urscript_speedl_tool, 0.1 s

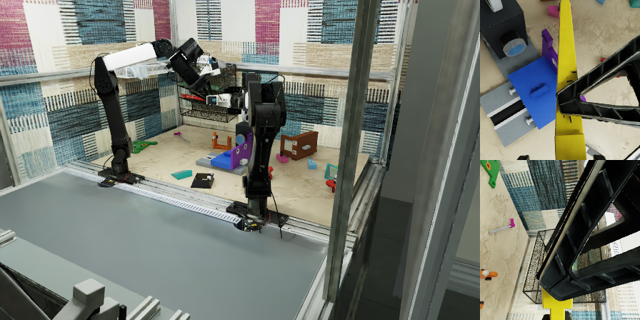R -75 275 1313, -65 12 75, 3 -98 18, 8. L -122 265 1305, 60 78 18, 45 -14 -88, 39. Camera 576, 0 37 93, 100 0 0

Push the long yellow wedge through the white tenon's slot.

speedl(in_tool([0.000, -0.004, 0.000, 0.00, 0.00, 0.00]), a=5) # right
rq_move(255) # right
speedl(in_tool([0.000, 0.000, 0.004, 0.00, 0.00, 0.00]), a=5) # left
rq_move(148) # left
